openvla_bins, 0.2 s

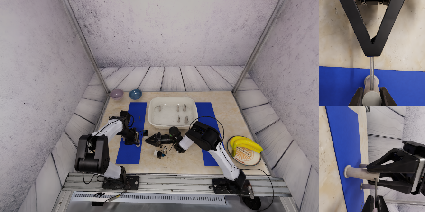R -76 226 864, -100 8 3, -8 -67 -74, 3. L -142 231 869, 39 60 70, 3 75 -66, 19. Camera 862, -4 -65 -76

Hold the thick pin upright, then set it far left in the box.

123 128 128 128 128 128 0 125 129 128 129 140 117 19
